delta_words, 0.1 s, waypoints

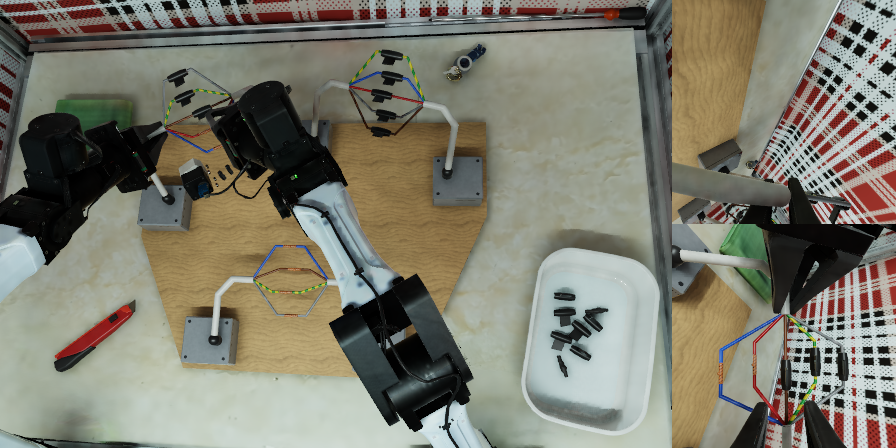R -281 765 368, -76 43 50, -19 -87 46, 25. L -388 789 373, 36 59 72, -30 -66 69, 10. Camera 942, -14 95 26, 99 14 0

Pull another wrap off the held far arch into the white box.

R left 10 down 3 away 7 tipaway 1 open 1 L down 1 away 1 tipaway 0 close 10
